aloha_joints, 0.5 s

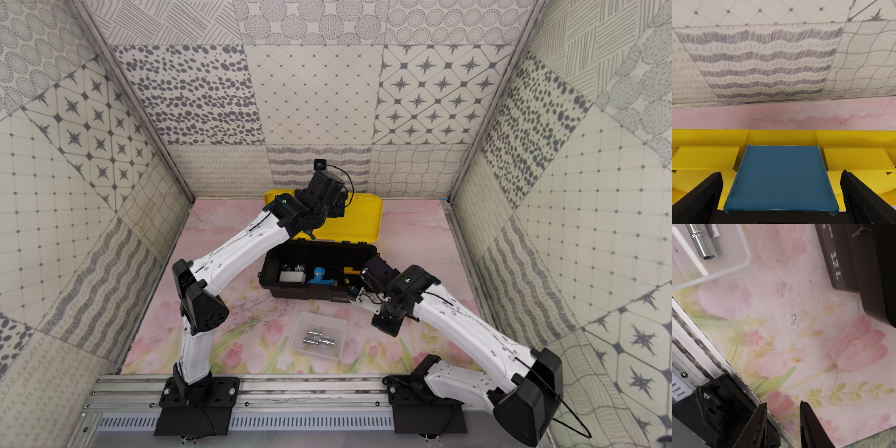R joints 40 64 57 -78 3 -22, 139 -197 152, 9 3 -100, 88 -48 7, 25. L joints -48 118 127 -48 -37 -25, 436 -27 322, 85 -6 -52, -8 -100 -1, 87. Camera -126 -63 882, 64 0 -77, -1 -100 0
[-0.846, 2.062, 2.220, -0.846, -0.652, -0.435, 0.95, 0.700, 1.111, 0.991, -1.354, 0.049, -0.390, 0.27]

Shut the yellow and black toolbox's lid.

[-0.842, 2.075, 2.226, -0.826, -0.648, -0.424, 0.95, 0.493, 1.022, 0.957, -1.425, -0.024, -0.593, 0.26]
